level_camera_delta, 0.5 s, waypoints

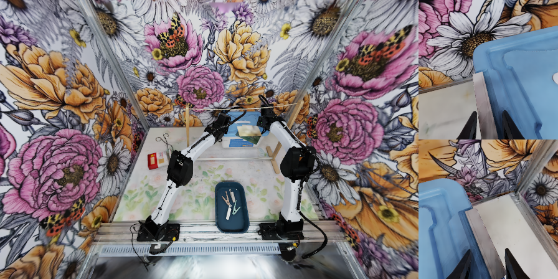R 389 600 665, 37 63 68, 91 -9 -41, 38. L 80 601 650, 14 48 87, 97 9 -21, 30. Camera 795, 0 76 65, 100 0 0

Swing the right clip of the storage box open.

R504506497499500500492 L495515496496501502499
